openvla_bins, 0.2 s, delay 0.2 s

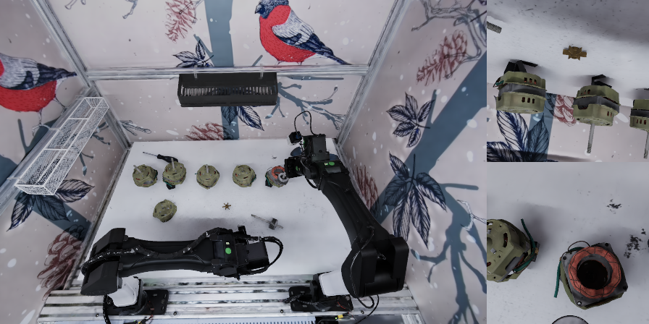R 165 10 822, -28 -5 96, 95 -16 27, 8. L -46 227 741, -7 -18 98, -97 26 -2, 63. Camera 880, -1 -64 -77

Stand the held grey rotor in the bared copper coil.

131 126 129 130 130 131 0 128 128 128 128 128 128 176
